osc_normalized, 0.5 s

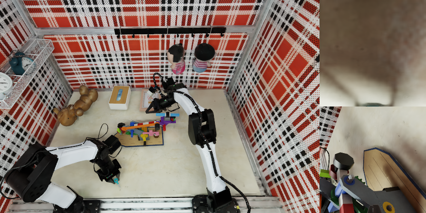R 442 -2 146, -13 84 -53, 49 -41 -77, 0. L 123 154 14, -30 -22 -93, 60 -80 0, 19. Camera -133 -64 879, 64 0 -77, -1 -100 -1

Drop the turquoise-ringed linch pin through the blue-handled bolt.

[-0.001, 0.000, -0.002, 0.000, 0.000, 0.000, 1.00, 0.010, 0.008, 0.147, -0.008, -0.004, -0.002, 1.00]
